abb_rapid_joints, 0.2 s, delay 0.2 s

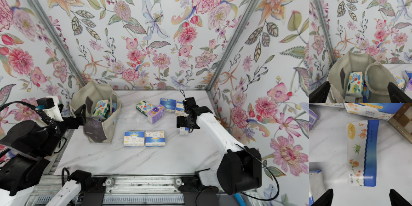R joints 10 83 64 -55 4 14, 301 -260 135, 29 -2 -96, -8 -100 0, 87. L joints -12 35 58 -28 -12 0, 241 287 407, 100 0 -9, 0 -100 -2, 94. Camera -59 -61 793, 64 0 -77, 0 -100 0
T_ROB_R: MoveAbsJ [10.4,82.7,64.2,-55.1,4.3,14.1], vmax, fine, tool0;
T_ROB_R: g_MoveTo 86.9;
T_ROB_L: MoveAbsJ [-12.3,34.6,57.8,-28.2,-12.1,0.0], vmax, fine, tool0;
T_ROB_L: g_MoveTo 93.8;

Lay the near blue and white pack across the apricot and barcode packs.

T_ROB_R: MoveAbsJ [10.3,82.8,63.9,-52.9,4.7,15.0], vmax, fine, tool0;
T_ROB_R: g_MoveTo 86.4;
T_ROB_L: g_MoveTo 94.7;
